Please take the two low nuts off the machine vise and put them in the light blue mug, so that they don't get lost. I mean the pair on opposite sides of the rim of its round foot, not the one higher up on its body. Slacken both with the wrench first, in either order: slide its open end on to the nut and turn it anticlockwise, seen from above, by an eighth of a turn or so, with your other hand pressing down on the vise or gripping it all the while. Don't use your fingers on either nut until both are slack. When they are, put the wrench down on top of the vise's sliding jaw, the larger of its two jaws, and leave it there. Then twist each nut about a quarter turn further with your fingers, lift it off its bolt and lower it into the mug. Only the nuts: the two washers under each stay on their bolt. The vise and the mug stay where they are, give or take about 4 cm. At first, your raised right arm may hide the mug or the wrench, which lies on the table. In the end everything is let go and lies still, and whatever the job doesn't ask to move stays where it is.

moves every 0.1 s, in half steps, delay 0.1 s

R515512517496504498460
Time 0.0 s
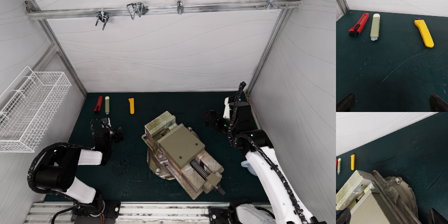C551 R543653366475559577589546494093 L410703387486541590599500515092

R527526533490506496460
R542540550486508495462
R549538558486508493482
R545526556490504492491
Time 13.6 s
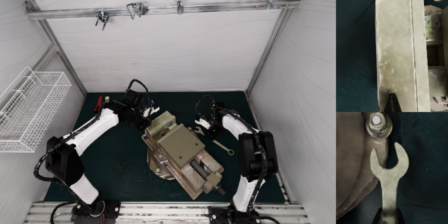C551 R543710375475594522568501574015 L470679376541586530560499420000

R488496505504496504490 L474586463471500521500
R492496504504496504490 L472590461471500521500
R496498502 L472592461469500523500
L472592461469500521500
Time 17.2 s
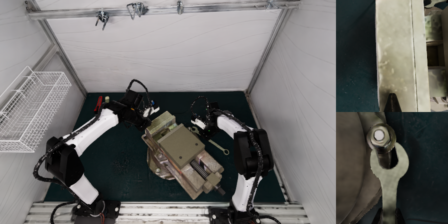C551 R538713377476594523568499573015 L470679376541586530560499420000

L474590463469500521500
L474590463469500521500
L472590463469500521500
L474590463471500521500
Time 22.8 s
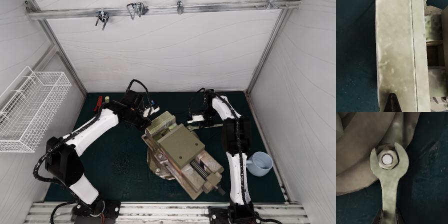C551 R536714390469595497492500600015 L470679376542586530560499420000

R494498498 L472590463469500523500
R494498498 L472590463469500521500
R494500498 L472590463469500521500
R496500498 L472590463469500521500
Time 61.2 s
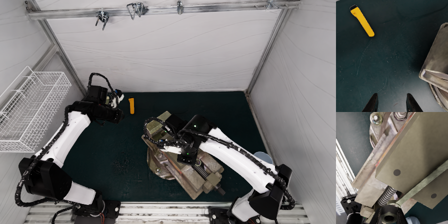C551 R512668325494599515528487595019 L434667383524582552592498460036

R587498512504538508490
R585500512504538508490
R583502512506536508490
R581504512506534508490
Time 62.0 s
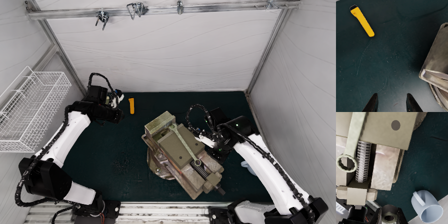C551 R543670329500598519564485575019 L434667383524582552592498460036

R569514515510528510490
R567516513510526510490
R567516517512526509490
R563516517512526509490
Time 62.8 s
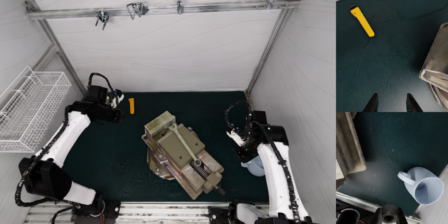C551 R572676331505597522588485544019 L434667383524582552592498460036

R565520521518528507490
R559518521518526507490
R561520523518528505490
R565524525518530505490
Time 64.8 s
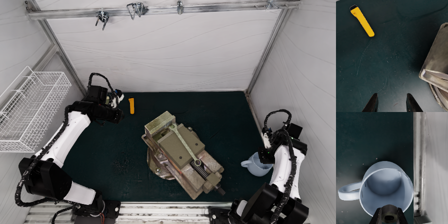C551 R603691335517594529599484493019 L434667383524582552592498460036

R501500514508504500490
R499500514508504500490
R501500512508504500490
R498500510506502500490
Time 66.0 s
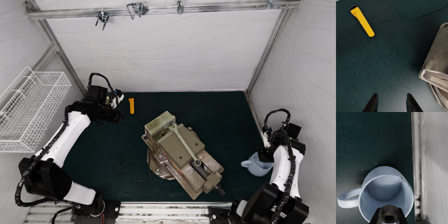C551 R603691337518593532598484491019 L434667383524582552592498460036

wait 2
R502506496
R504512494496500500490
R506526492490500500490
R506538492484500501490
R508556494480500501490
R510568498476500501490
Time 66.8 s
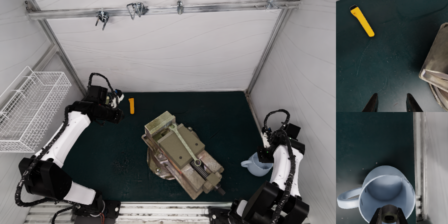C551 R603694337516594529599486492019 L434667383524582552592498460036

R512570499478500499490
R516562503484502497490
R516548501488502495490
R516540501492502494490
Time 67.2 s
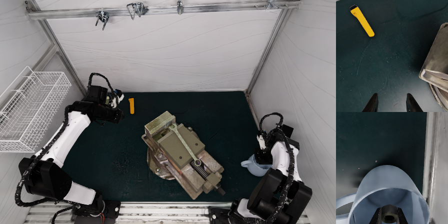C551 R603703337514597521599487494019 L434667383524582552592498460036

R514536501494502494490
R512536497494502496490
R512534497494502496490
R510526498494502496490
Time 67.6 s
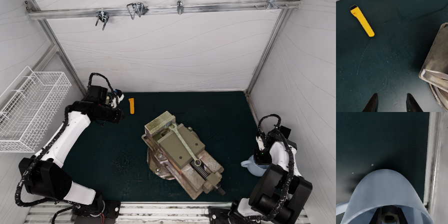C551 R605707338515597520599486494019 L434667383524582552592498460036

R510526496494502498490
R508528496494502498490
R508532494492502498490
R506528494492502498490
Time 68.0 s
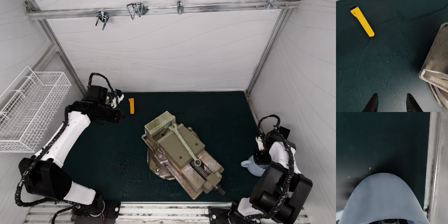C551 R605709339516597520599485494019 L434667383524582552592498460036

R508520494494502498490
R506516492494502498490
R504516490494502498490
R504516490492502498490
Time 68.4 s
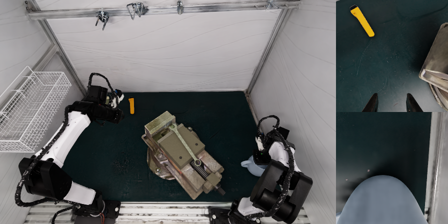C551 R606710339516597520599485494019 L434667383524582552592498460036

R504516490492502498490
R504512492494502498490
R502508494
R502502496
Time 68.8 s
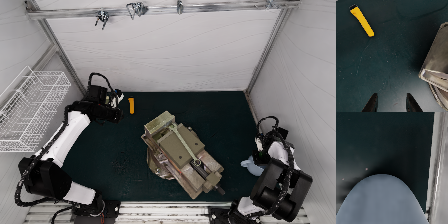C551 R606712338516597518599485494019 L434667383524582552592498460036

hold
hold
hold
R498498500500500502514
R498494498500500502506
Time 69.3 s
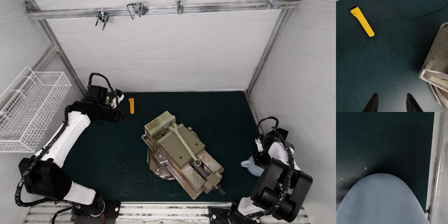C551 R606712338517597517599484494019 L434667383524582552592498460036

R496484498
R496472496
R492442494504500500500
R488414491510500500500
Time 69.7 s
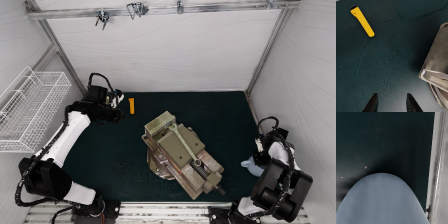C551 R606712337516597517599484494025 L434667383524582552592498460036

R488384491518500499500
R488372493524500499500
R472384507520506503511
R455402520514512507512
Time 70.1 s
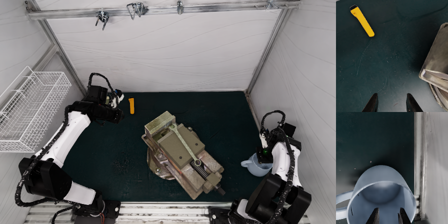C551 R605695337520595525598482492027 L434667383524582552592498460036

R439430535507522512507
R430448545503528514500
R440464539499532512500
R446478538496538510500
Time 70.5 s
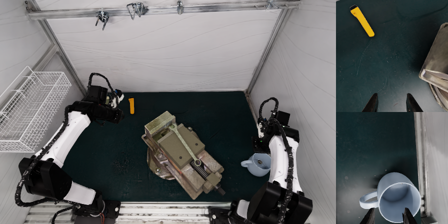C551 R596684345517594529598486485035 L434667383524582552592498460036

R446482540496542508500
R442482547496544508500
R461484534498536506500
R463486534498538504500
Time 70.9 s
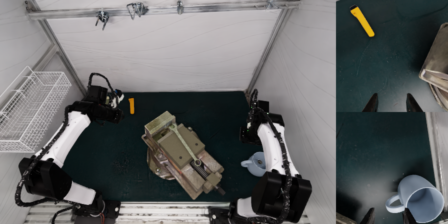C551 R585683353516596523596490472035 L434667383524582552592498460036

R458490536496538504500
R444490549496540506500
R458492536498532504500
R459494532498534504500
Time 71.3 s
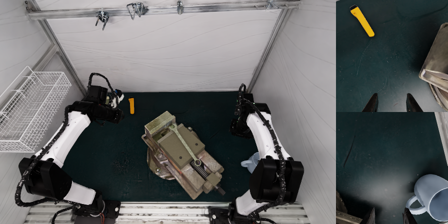C551 R577683361516597519591493458035 L434667383524582552592498460036

R455496532496536504500
R444498547496538506500
R455500534496530504500
R457502528494532504500
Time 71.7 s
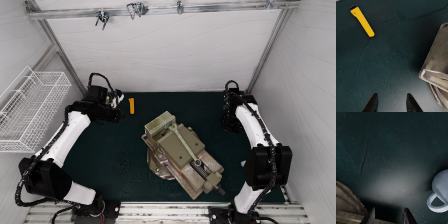C551 R568685368515598515584495446035 L434667383524582552592498460036

R453502528494534506500
R440504543494536508500
R453506528494528506500
R451510524494530508500
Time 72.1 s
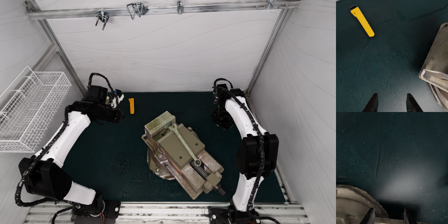C551 R560687376514598511576496435035 L434667383524582552592498460036

R447510522494532508500
R433512535494536510500
R445512524494528508500
R447518518492530508500
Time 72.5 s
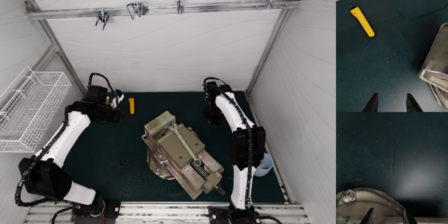C551 R551689382512599509566498425035 L434667383524582552592498460036

R447518516492532510500
R433522527493534512500
R447518516492526510500
R446524510492528508500
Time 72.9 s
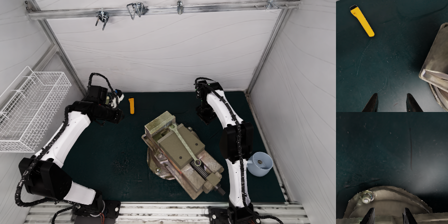C551 R542693388508599506555501416035 L434667383524582552592498460036

R444526508492530508500
R437528517492532510500
R450522508492524508500
R462524498490520506500
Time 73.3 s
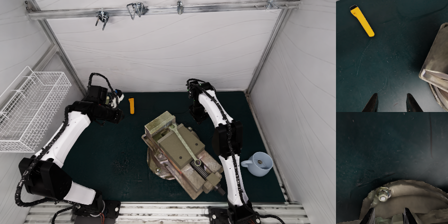C551 R533698392504600505544503410035 L434667383524582552592498460036

R472520491490518504500
R470518495494518504500
R470518495494514504500
R472516495494512502500
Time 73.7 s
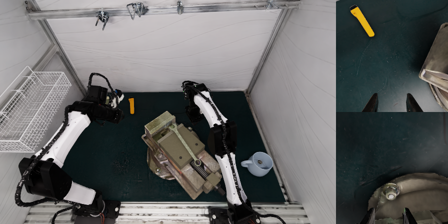C551 R528702393502600503536502407035 L434667383524582552592498460036

R482510499496508502500
R492510494494506500500
R497512486492502500500
R497516486492502498500
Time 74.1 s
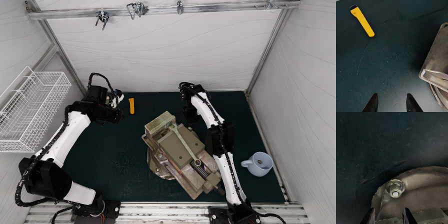C551 R525704393501600503532502405035 L434667383524582552592498460036

R495522484492500498500
R495524486492500498500
R495520488494500498500
R498508494
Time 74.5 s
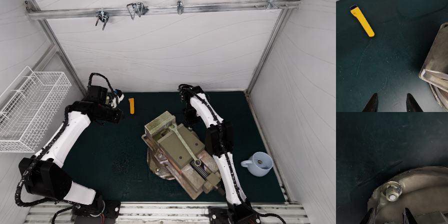C551 R524706392502600500531499405035 L434667383524582552592498460036

R498506494
R500502492
R500502492
R500502492
R500502492
R502502492
R502502494
R502502494
R502502494
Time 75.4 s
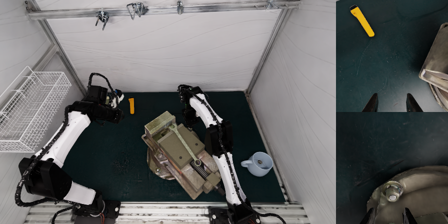C551 R524707392502600500531499405035 L434667383524582552592498460036

hold
hold
hold
R500508498500496500500
R500516498500492500500
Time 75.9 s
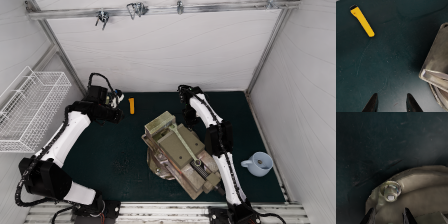C551 R524707391502600498531498405035 L434667383524582552592498460036

R500520500502490502500
R494510510506488504500
R493498516510488506500
R493498518512490505500
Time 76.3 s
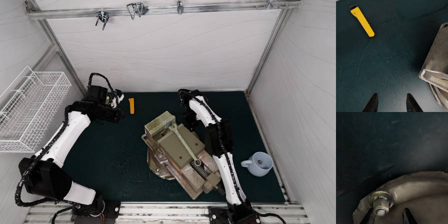C551 R525712388504600494533493406035 L434667383524582552592498460036

R493504516510492506500
R493506518510492504500
R493510516508494504500
R493514516508494504500
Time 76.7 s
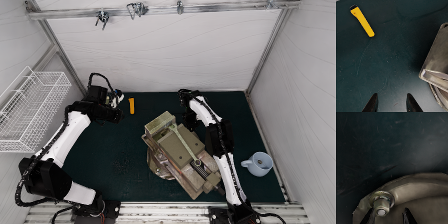C551 R525713389503600495535494407035 L434667383524582552592498460036

R493514516508494504500
R493514516506494504500
R493512516506496504500
R493512516506496504500
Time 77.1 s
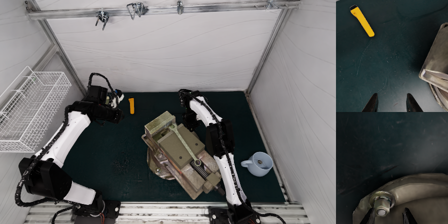C551 R525713389503600496536495407035 L434667383524582552592498460036

R493512516506496502500
R493514516506496502500
R495512514506496502500
R495512514504496502500
R493506514504500502506
R493498516504504502506
R491498518506504502500
R493494516506504502500
R495490512506504502500
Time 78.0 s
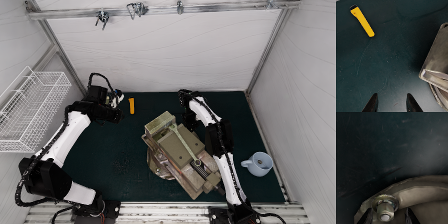C551 R524714390503600496536495407040 L434667383524582552592498460036

R495492512506504502500
R496494510506502502500
R496498508506502502500
R498498506
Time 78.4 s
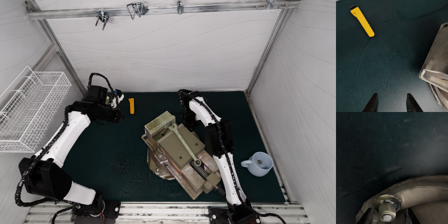C551 R524715390502600497536496407040 L434667383524582552592498460036

R498496506
R496490504
R496488504
R496488502
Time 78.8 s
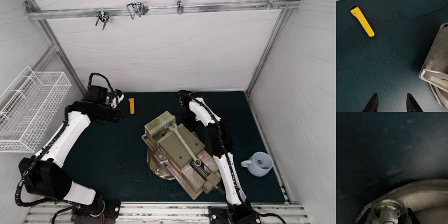C551 R524716391503600498536497407040 L434667383524582552592498460036

R496488502
R496488502
R498488502
R498488502
R498488502
R498488502
R498490502
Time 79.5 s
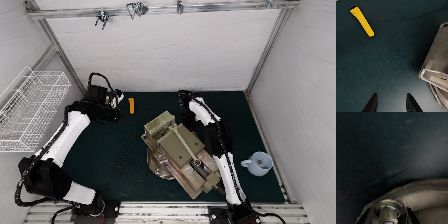C551 R524716391503600498535497406040 L434667383524582552592498460036

R498490502
R498490502
R500494500
hold
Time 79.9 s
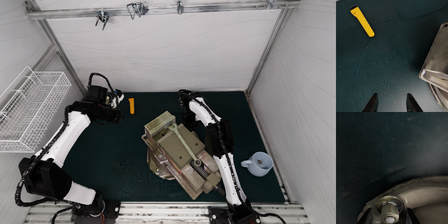C551 R523715391502600499535498406040 L434667383524582552592498460036

hold
hold
hold
hold
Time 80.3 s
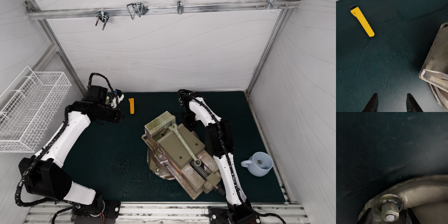C551 R523715391501600499535499406040 L434667383524582552592498460036

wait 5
R504500500498498500460
R504500500498496500460
R504500500500496500481
R500500502500496500483
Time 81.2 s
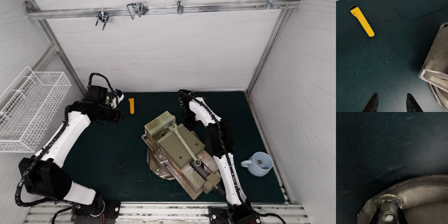C551 R523715391502600499535498406018 L434667383524582552592498460036

R500500502500498500483
R500500502500500500483
R500500502500484500490
R500500502500468500490
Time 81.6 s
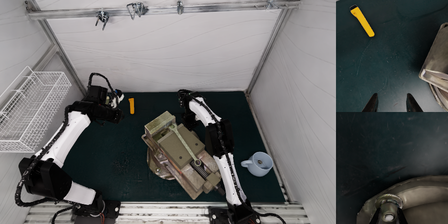C551 R523714391502600499537498407018 L434667383524582552592498460036

R500500502500434500490
R500500502500408500490
R500500502500380500490
R500500502500362500490
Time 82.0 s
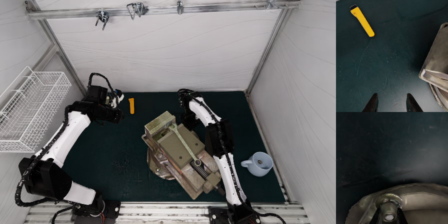C551 R523714391502600499563498423018 L434667383524582552592498460036

R498502502500354500490
R498504504500350500490
R498504504500358502490
R498506504500368502490
